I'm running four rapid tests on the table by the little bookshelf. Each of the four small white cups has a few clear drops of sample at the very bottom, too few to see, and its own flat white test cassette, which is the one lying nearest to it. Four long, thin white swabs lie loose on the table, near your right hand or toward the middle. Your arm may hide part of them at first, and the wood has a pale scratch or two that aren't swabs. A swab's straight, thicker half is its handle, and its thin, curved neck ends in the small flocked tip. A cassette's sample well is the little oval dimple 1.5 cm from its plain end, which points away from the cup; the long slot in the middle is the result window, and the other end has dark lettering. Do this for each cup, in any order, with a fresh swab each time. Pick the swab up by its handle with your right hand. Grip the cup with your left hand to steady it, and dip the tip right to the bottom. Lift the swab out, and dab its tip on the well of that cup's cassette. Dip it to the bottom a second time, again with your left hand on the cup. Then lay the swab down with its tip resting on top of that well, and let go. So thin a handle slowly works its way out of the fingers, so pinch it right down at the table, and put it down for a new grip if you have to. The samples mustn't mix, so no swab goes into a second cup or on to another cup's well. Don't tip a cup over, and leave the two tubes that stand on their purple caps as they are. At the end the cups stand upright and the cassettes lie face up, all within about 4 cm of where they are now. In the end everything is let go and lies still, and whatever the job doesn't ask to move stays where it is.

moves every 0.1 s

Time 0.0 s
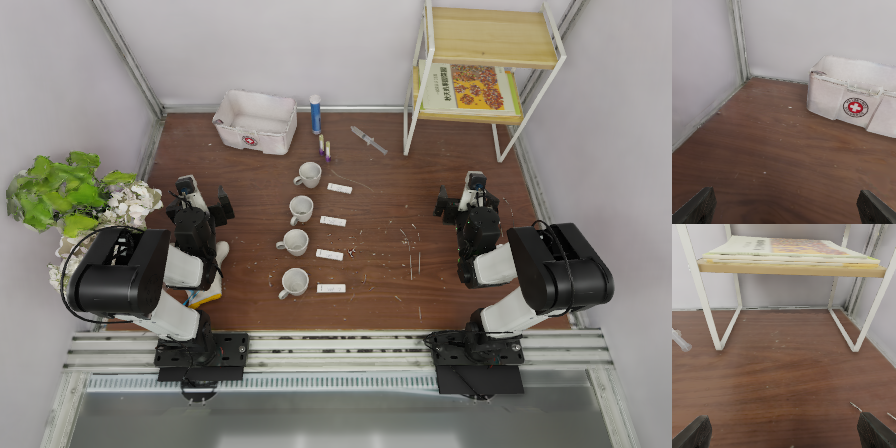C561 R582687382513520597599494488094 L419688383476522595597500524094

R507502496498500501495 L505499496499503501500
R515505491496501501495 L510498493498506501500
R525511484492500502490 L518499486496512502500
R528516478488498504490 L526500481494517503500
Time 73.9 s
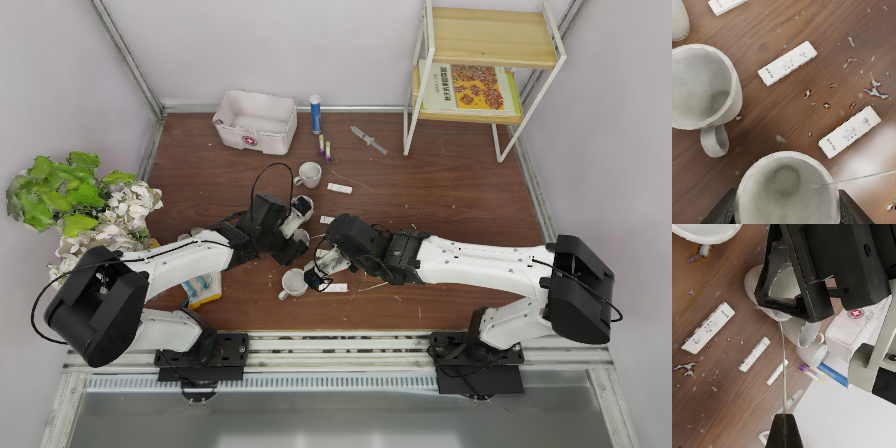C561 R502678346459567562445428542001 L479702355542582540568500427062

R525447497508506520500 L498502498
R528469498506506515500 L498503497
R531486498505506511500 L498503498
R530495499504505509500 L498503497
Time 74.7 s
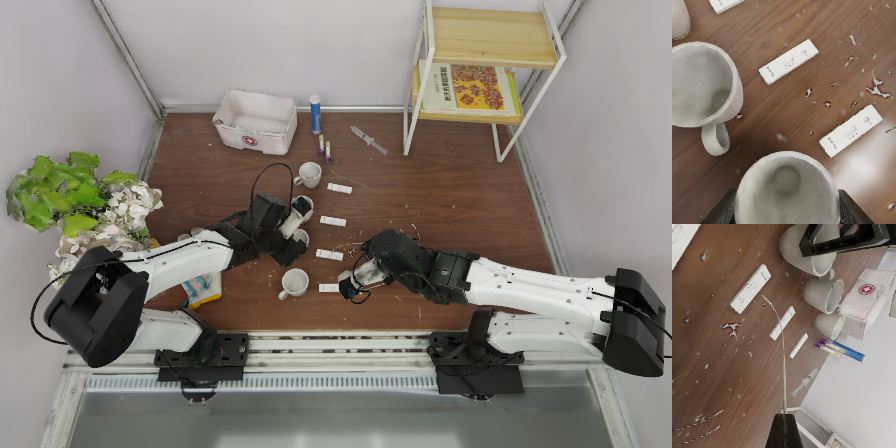C561 R519683341461566564448427545001 L479702355541582540569501427062

R501487507505503509500 L499502498
R498482507505503511500 L500502498
R495479507506502511500
R493477507506502512500
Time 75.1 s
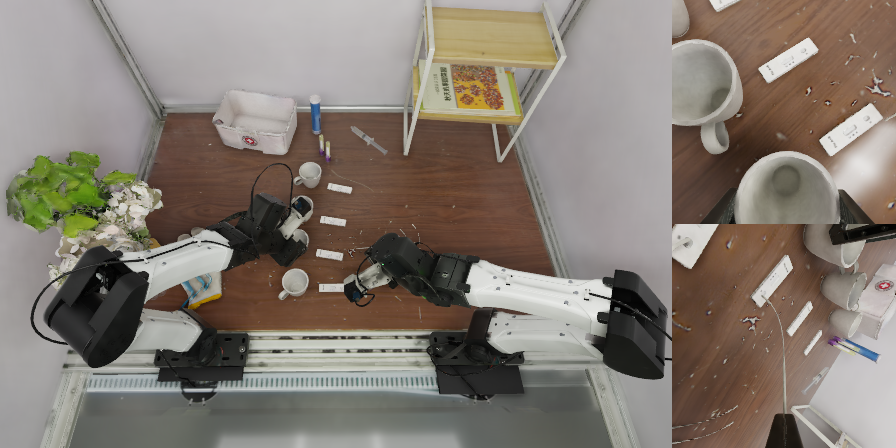C561 R523687341464569563447429547001 L479702355541582539569501427062

R491477508506502511500
R489478508506502511500
R488479509505502510500
R488481509505502509500
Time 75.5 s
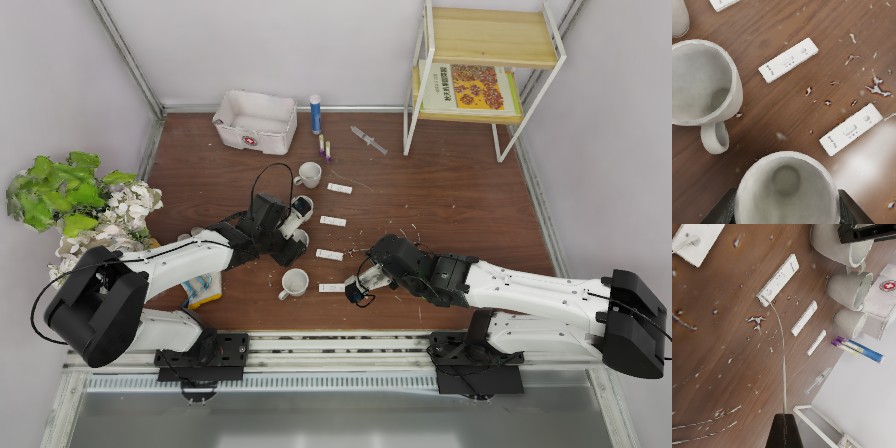C561 R523688341465570563446431547001 L479702355541582539569501427062

R488480509505502510500
R488477509506502511500
R488477508506502510500
R488477508506502510500
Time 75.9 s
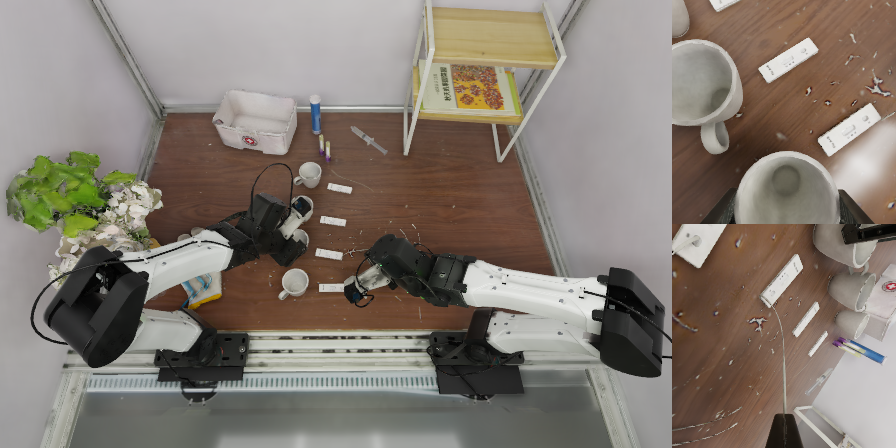C561 R523689341466570563446431547001 L479702355541582539569501427062

R489477508506502510500
R490476508505502510500
R490477508505502510500
R490478507505501510500
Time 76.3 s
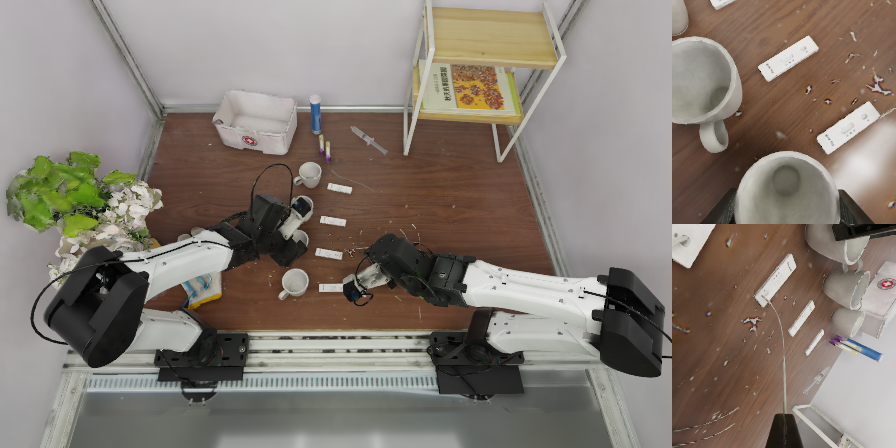C561 R522687342464568564448428547001 L478702354541582539569501427062

R491481506504501508500
R493486504503500506500
R496492502501500503500
R499497501
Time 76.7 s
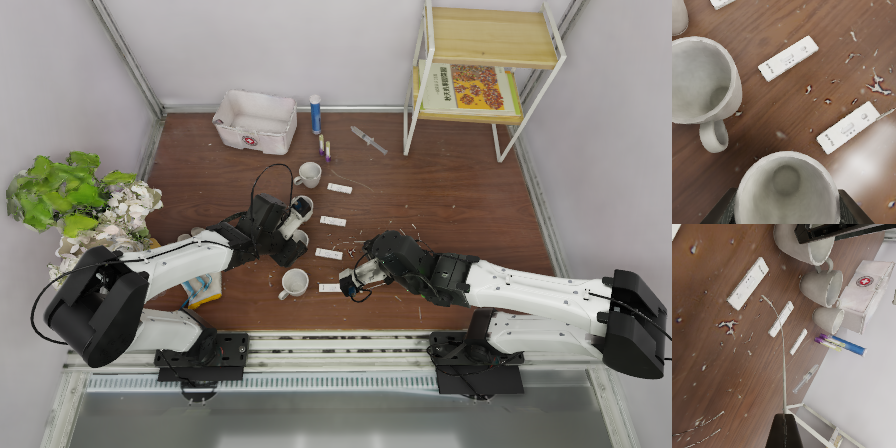C561 R520683343461563567453424544001 L478702354541582539569501427062

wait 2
R501502499
R500502499
R500502498
R500502498
R500502499
R500502499
R501502499
R500506501499501497500
R500511503498501495500
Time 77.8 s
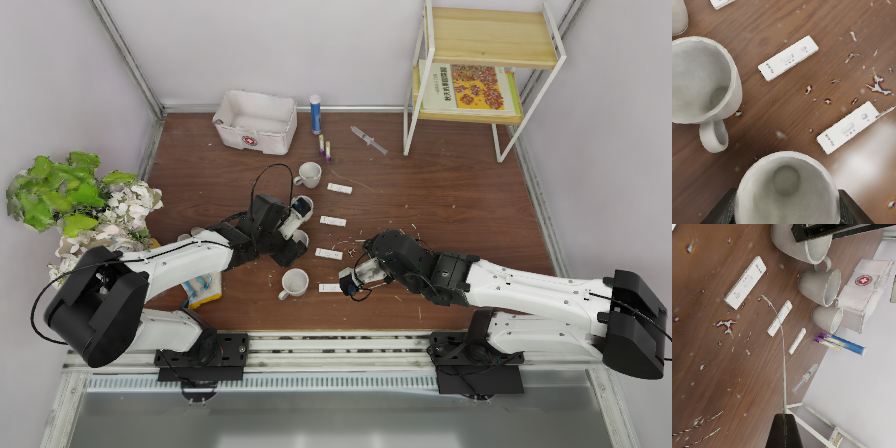C561 R520683343461563567453424545001 L478702354541582539569501427062

R500511503498501495500
R501513502498501495500
R501511501498501496500
R501512501498501496500
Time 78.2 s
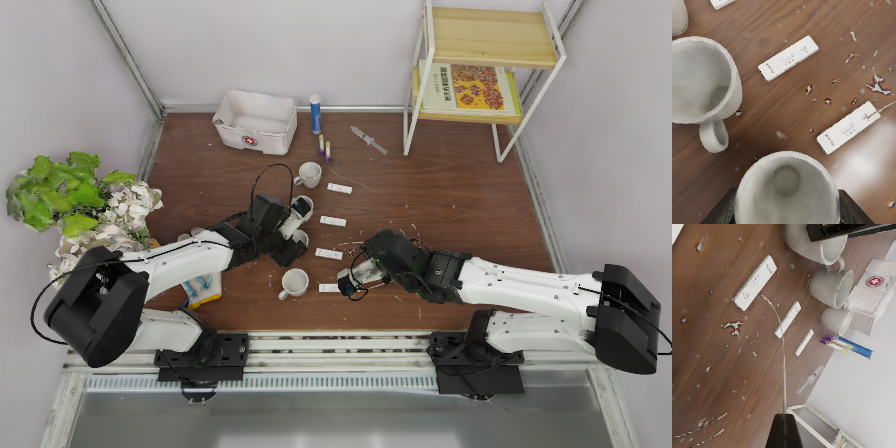C561 R519686344464566566450427546001 L478702354541582539569501427062

R501511501498500496500
R502511500498500496500
R502511500498500496500
R501511500498500496500
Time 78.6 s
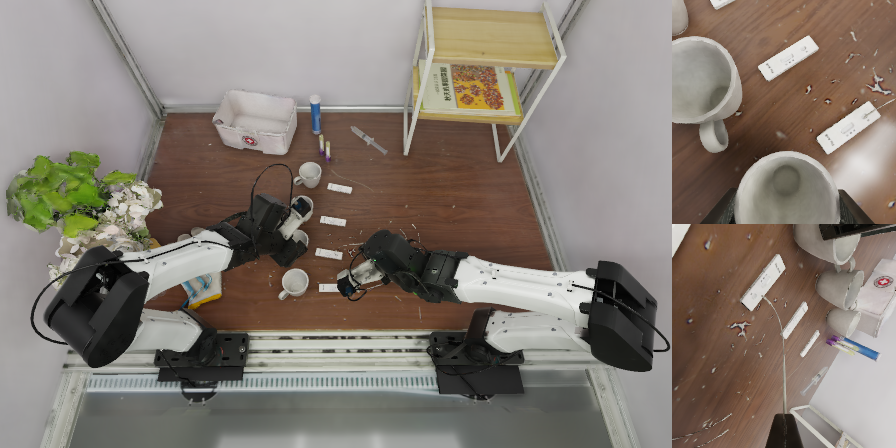C561 R520688344465568565449428547001 L478702354541582539569501427062

R501509500499500496500
R501506500
R501504500
R501504500
R501504500
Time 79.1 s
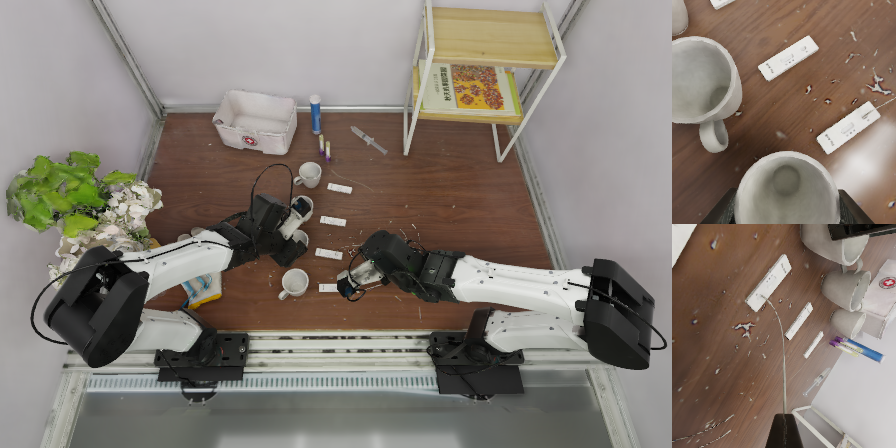C561 R520689344466569564448429548001 L478702354541582539569501427062

R501504500
R501504500
R502504499
R502503499
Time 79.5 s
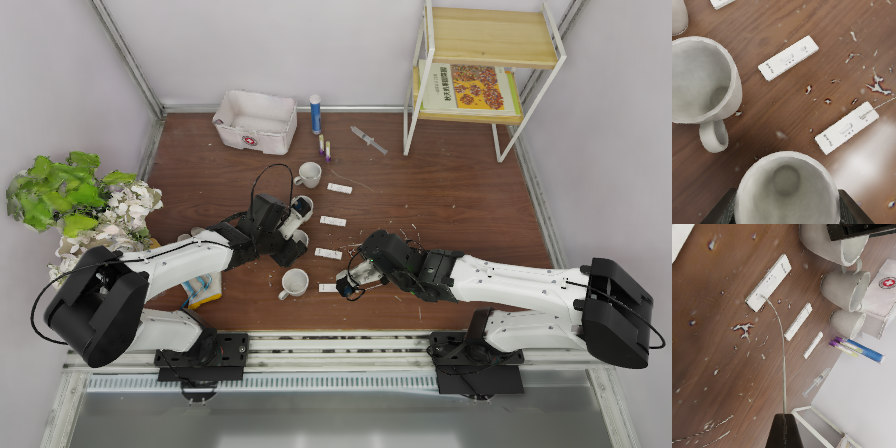C561 R519689344466569565448429548001 L478702354541582539569501427062

R503503499
R503503500
R503503500
R502503499
R502496499501500501500
R502489499502500503500
R503483499504500506500
R502478499505500508500
R498469497507499511500
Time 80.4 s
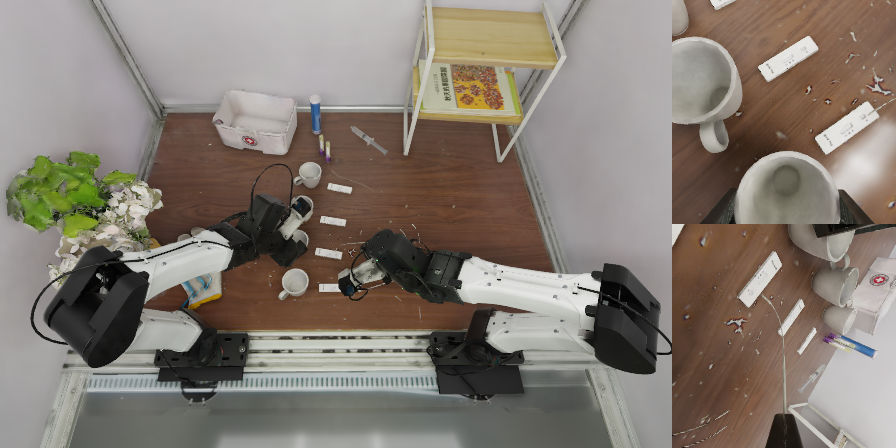C561 R520685344464566566451426546001 L478702354541582539569501427062

R494463495508498512500
R486453491508496513500
R478445488507494514500
R471450496505495512500
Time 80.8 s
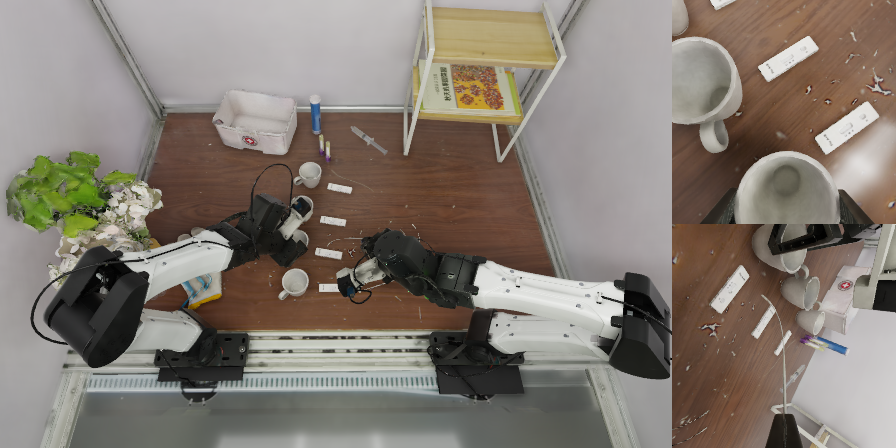C561 R516674341455558568456419539001 L478702354541582539569501427062

R468458504504497510500
R469480510501499504500
R470494511500500500500
R472497511500500501500
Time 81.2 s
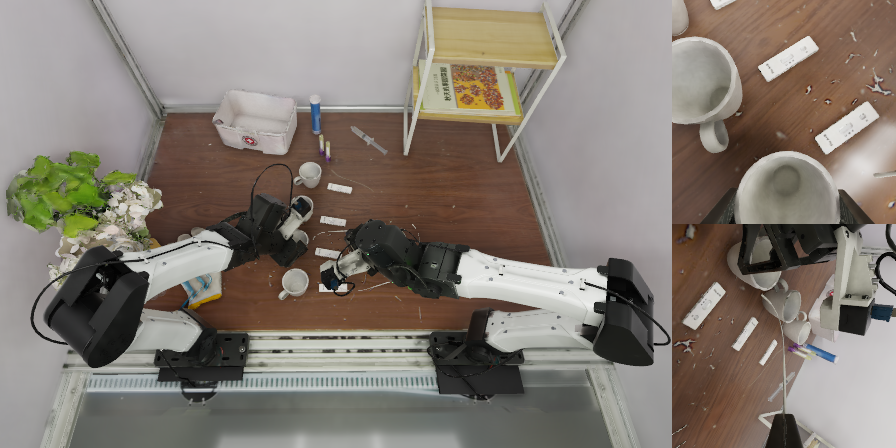C561 R509672344456560567454421540001 L478702354541582539569501427062

R475492510501500503500
R478488509502500505500
R480486507502500506500
R482486506502499506500
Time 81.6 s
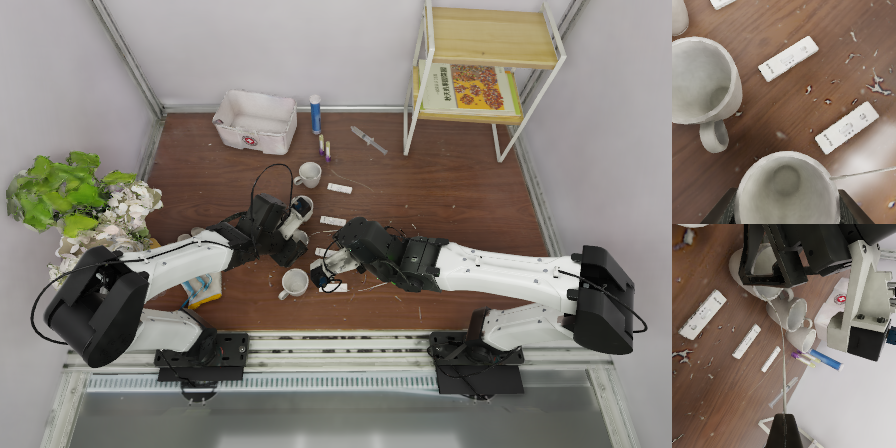C561 R504675346459562566451423541001 L478702354541582539569501427062

R483486505502499505500
R482486504502499505500
R482487504502499505500
R483489503501499505500
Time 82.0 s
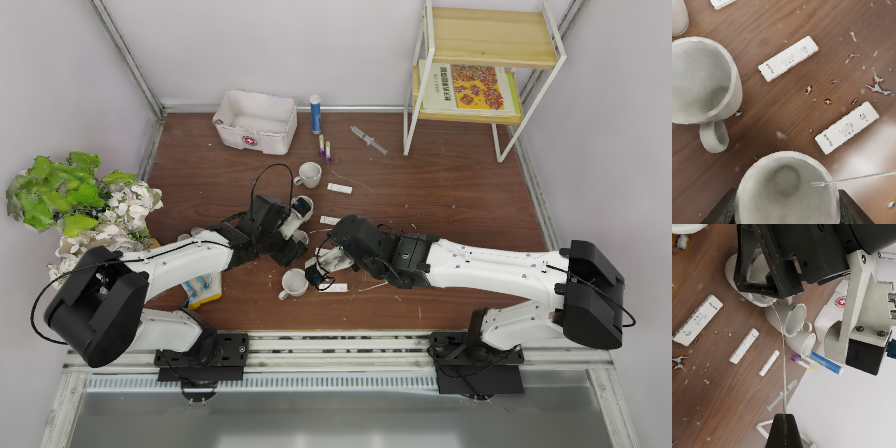C561 R502675347459563566449424541001 L478702354541582539569501427062

R486488501502499505500
R488486501502499506500
R489485500502499506500
R490485500502499506500
R490485500502499506500
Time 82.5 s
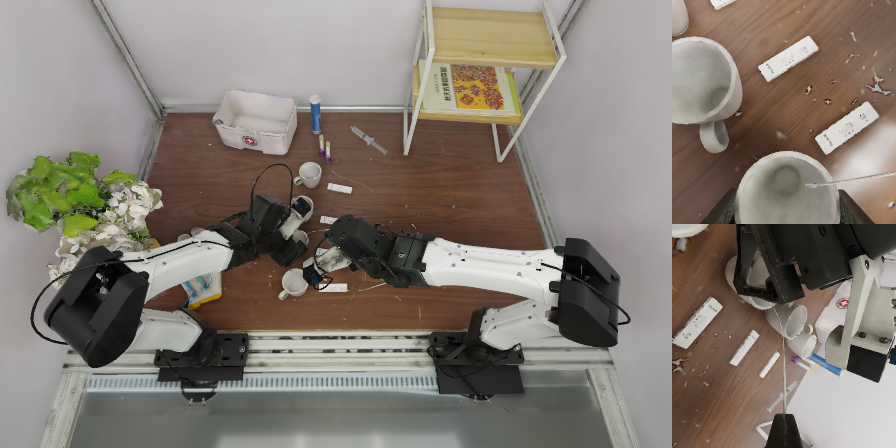C561 R501676347460564566449425541001 L478702354541582539569501427062

R490486500502499506500
R491487500502499506500
R493490501501500505500
R496493501501500503500
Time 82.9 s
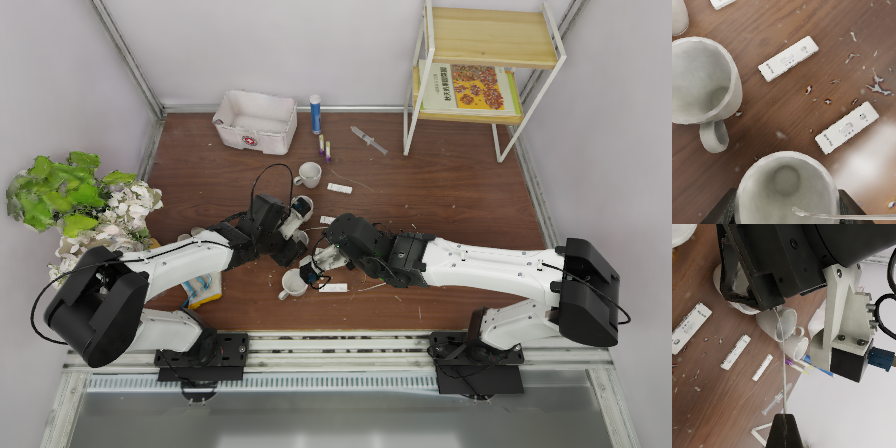C561 R499673347457561566451422540001 L478702354541582539569501427062

R498496500
hold
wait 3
R500508501499500498500
R498516502498499495500
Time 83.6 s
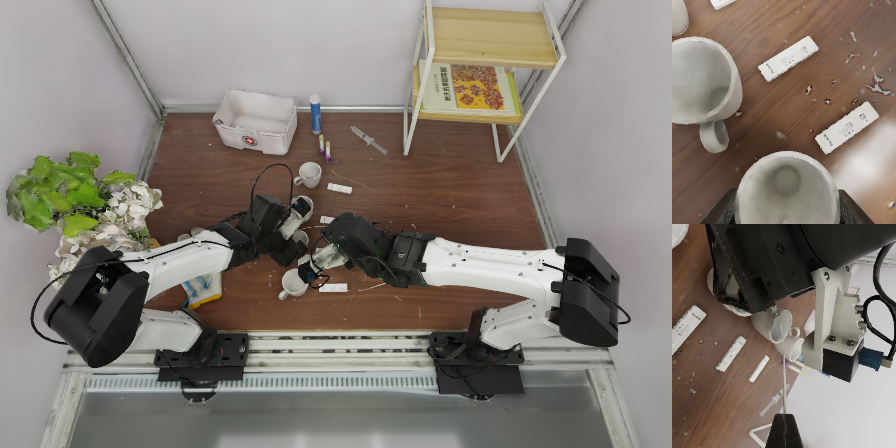C561 R498673347456560567452422539001 L478702354541582539569501427062

R495525503497498491500
R492531504496497488500
R492527504497497489500
R494522504497496491500
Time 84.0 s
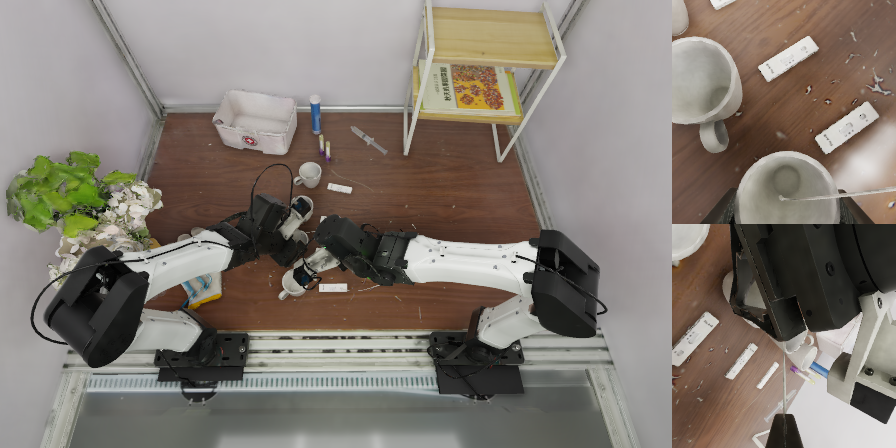C561 R495680349460565565446427541001 L478702354541582539569501427062

R497519503497496492500
R497518503497496492500
R497517502497497492500
R499515502498497493500
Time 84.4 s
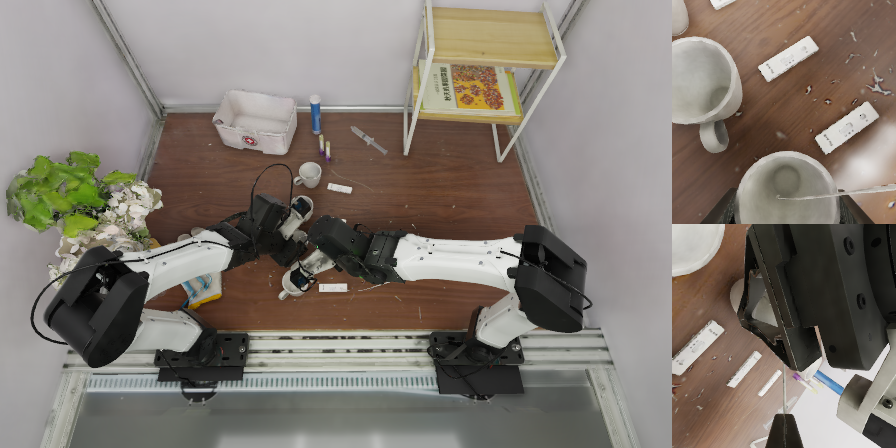C561 R493683349461568563442430540001 L478702354541582539569501427062

R501515502498498493500
R501516502498498493500
R500517503498498492500
R500515503498498493500
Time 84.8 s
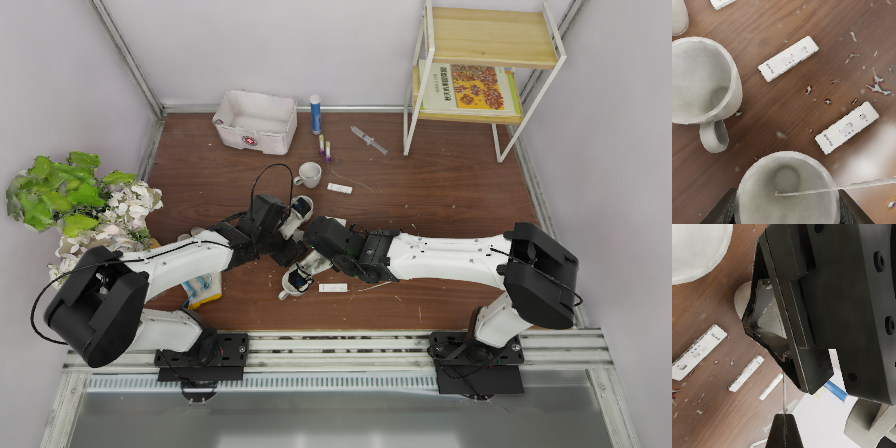C561 R492685349463569562439432540001 L478702354541582539569501427062

R502512502498498494500
R504510501498498495500
R505509501498499495500
R505509501498499495500
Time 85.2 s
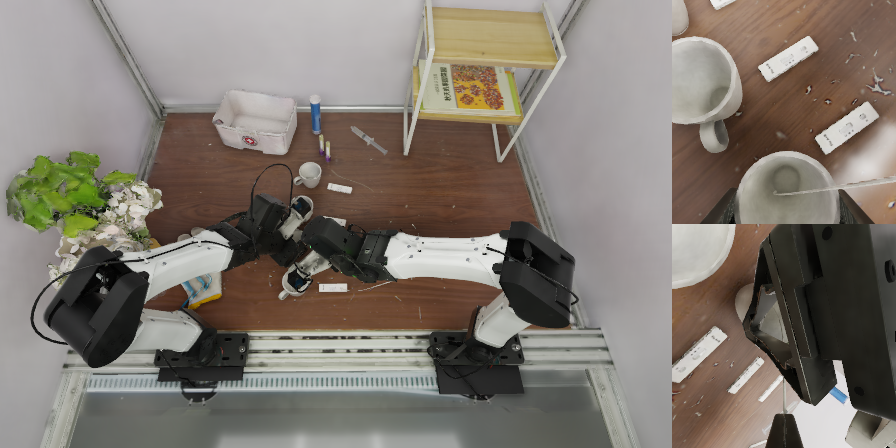C561 R492686349463570562438432540001 L478702354541582539569501427062

R505509501498499495500
R505509501498499496500
R504507500499499497500
R502504500
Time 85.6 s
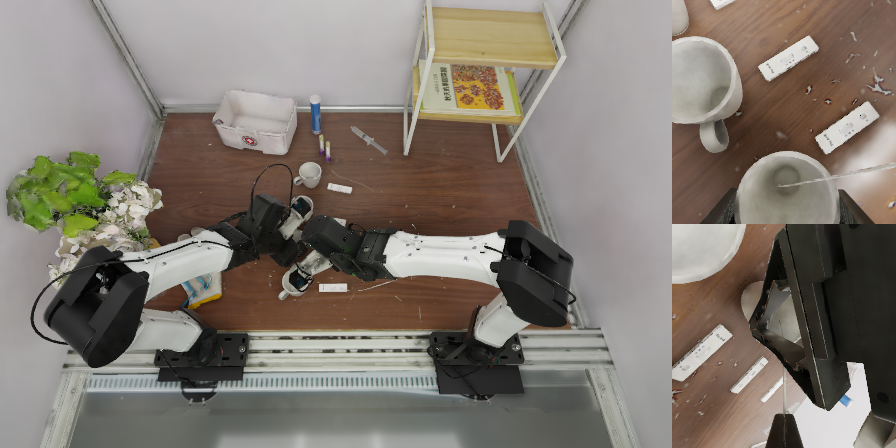C561 R492687350464571561437434540001 L478702354541582539569501427062

R502504499
R502504499
R502504499
R502504499
R502504499
R502504499
R502503499
R502503499
R502503499
R505496498500501501500
R508489497500502503500
R514475495502504509500
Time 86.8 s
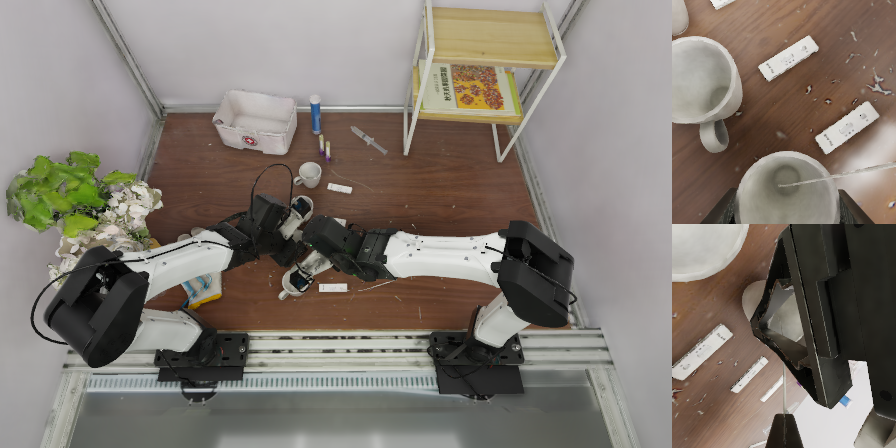C561 R493687349464571560436434540001 L478702354541582539569501427062

R519462493504506514500
R513462495504506515500
R512455496505506517500
R514453497506506518500
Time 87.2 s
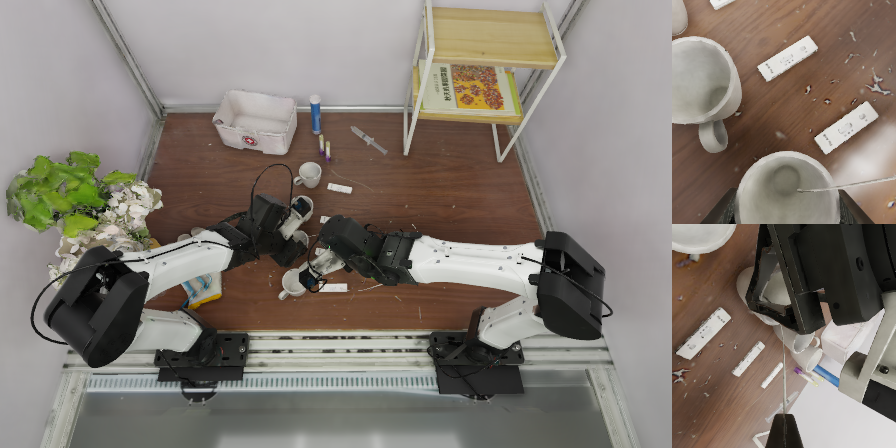C561 R499680347460567563444428540001 L478702354541582539569500427062

R513461498505506515500
R514465502500505519500
R515473505494504521500
R518484508489504524500 L500499500
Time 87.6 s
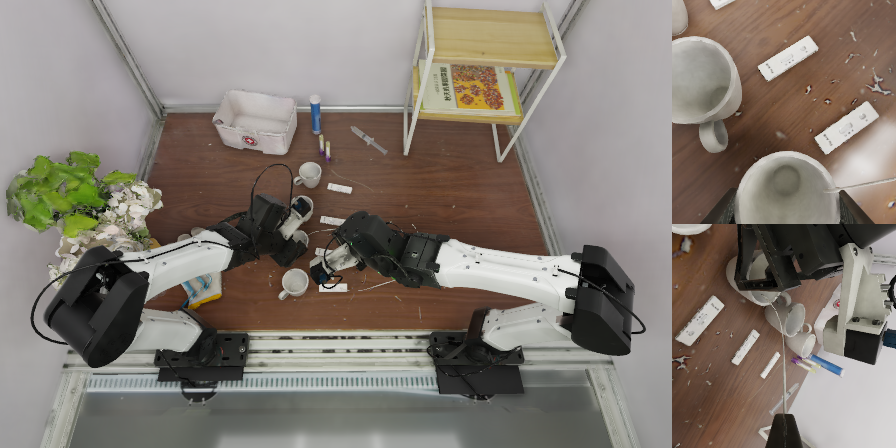C561 R505674347455563563454423544001 L478702354541582539569500427062

R515485511486504527500 L500499500
R506489509485501530500
R500491508484500531500
R497492507485499532500
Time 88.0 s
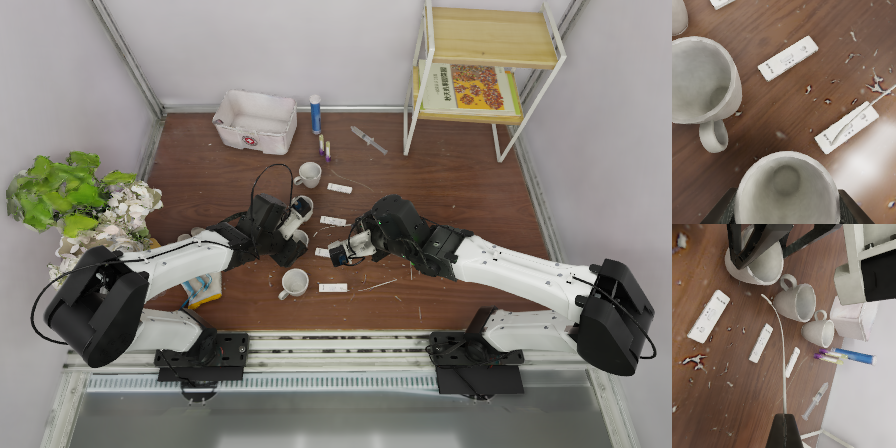C561 R513679352448565556472426561001 L478702354541582539569500427062

R497490509486500533500
R497491510487501533500
R497491511488501533500
R495492510489501532500
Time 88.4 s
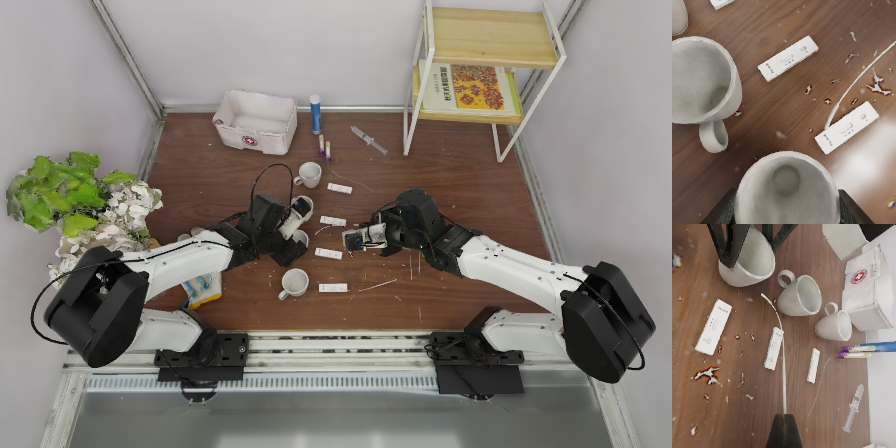C561 R518685355437561548493434575001 L478702354541582539569500427062

R495494510489501532500
R497495508490501531500
R499494507490501530500
R500492503491501529500
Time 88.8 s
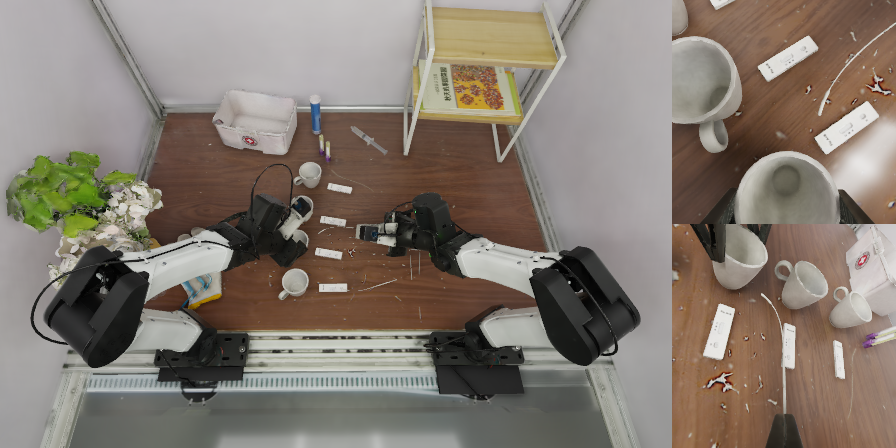C561 R522694357428554543512449585001 L478702354541582539569500427062

R500489500492501528500
R504488493493501527500
R507487489493501526500
R510490486492502523500
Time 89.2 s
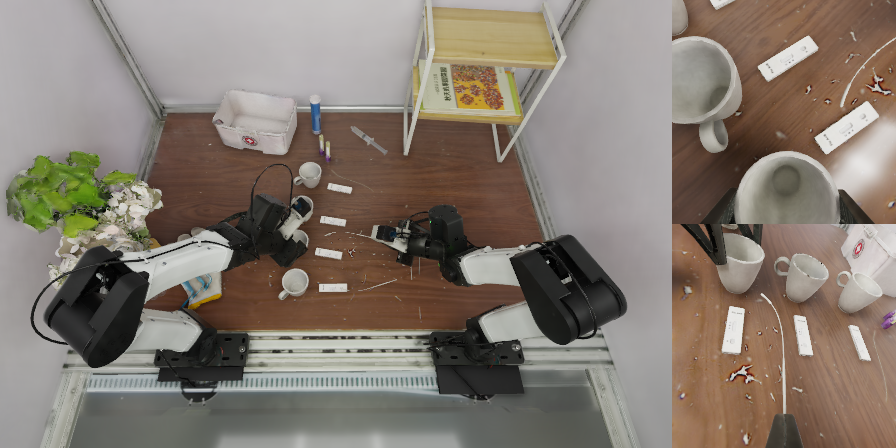C561 R527700353420546540526466590001 L478702354541582539569500427062

R509491487492502519500
R506490491494502516500
R502491494496501513500
R499494495497500510500
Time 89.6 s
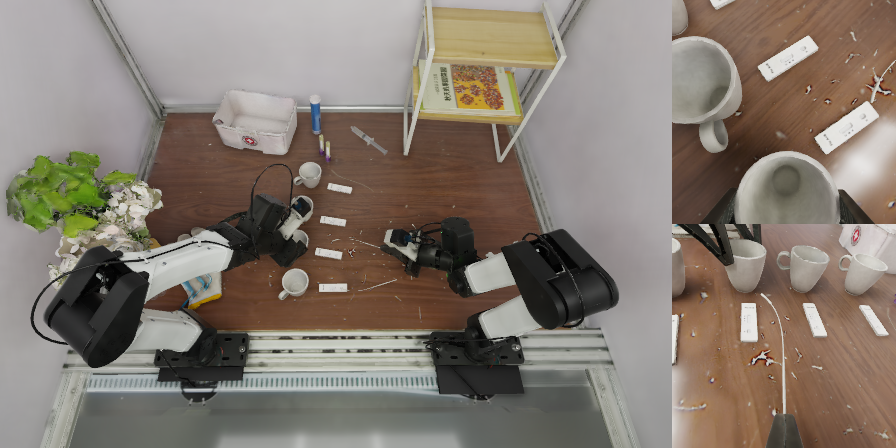C561 R531703349418542538533481592001 L478702354541582539569500427062

R497493497499499508500
R497492500500499506500
R497492502501500505500
R498494502501500504500
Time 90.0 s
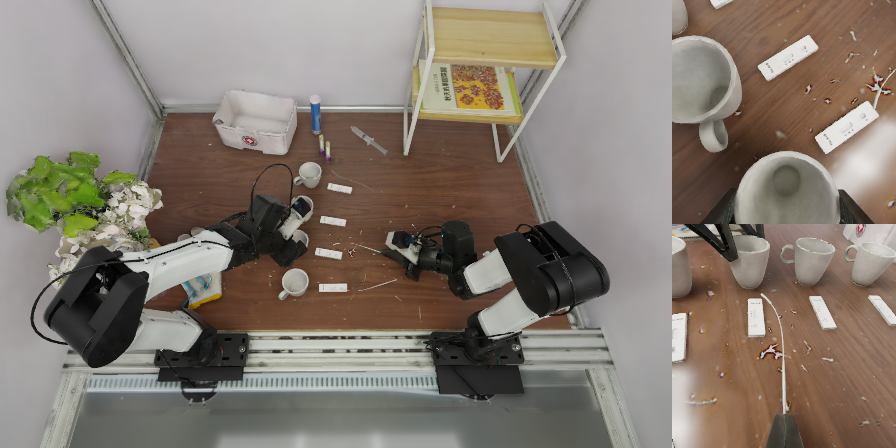C561 R531706347417542536534487593001 L478702354541583539569500427062

R498496502500500503500
R498496502500500502500
R498496502500500502500
R498495502
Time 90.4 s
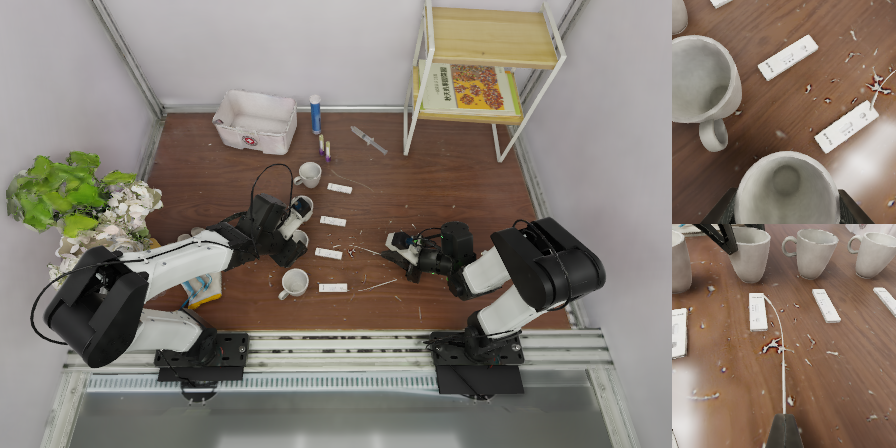C561 R532707346417543535534489593001 L478702354541583539569500427062

R497495503
R497493503
R497492503502501502500
R497491504502501503500
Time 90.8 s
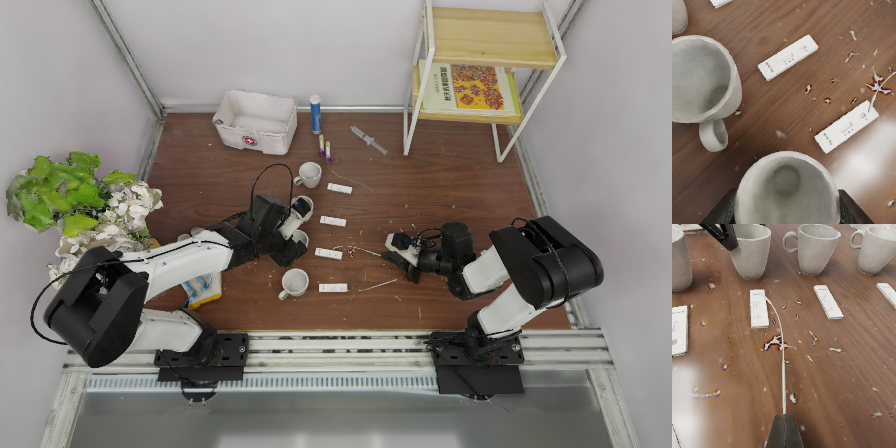C561 R532708346417544535534490593001 L478702354541583539569500427062

R498491504502501503500
R498491505503501502500
R498492504503500502500
R498493503503500501500
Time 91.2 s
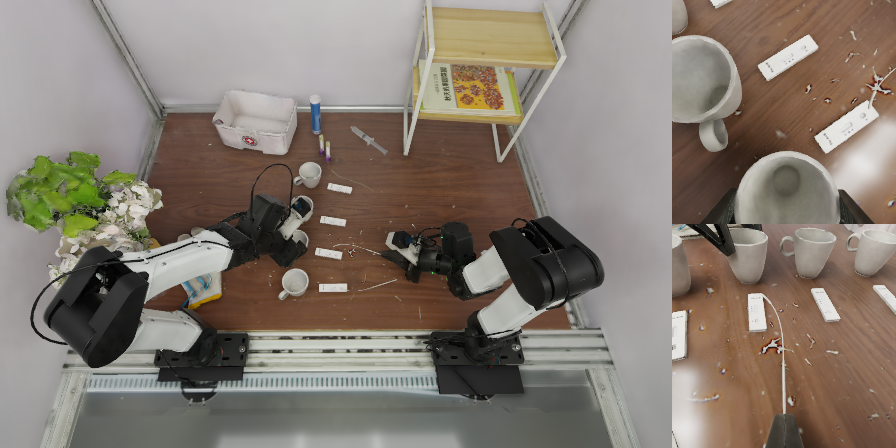C561 R531707347417543536535491593001 L478702354541583539569500427062

R499495503
R499497502
hold
hold
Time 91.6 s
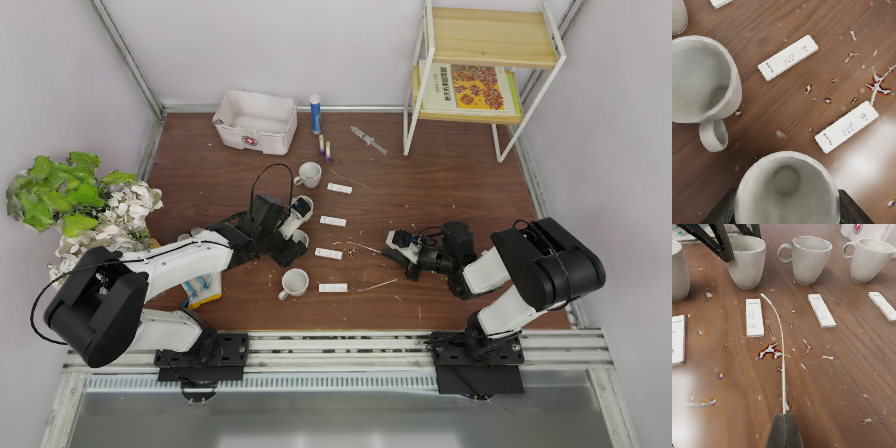C561 R531706347417541537536489593001 L478702354541583539569500427062

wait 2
R500507498497500499500
R501512496495500498500 L500501501
R502518494493500498500 L500501501500500500532
R502520492491500498500 L500501500500500500532
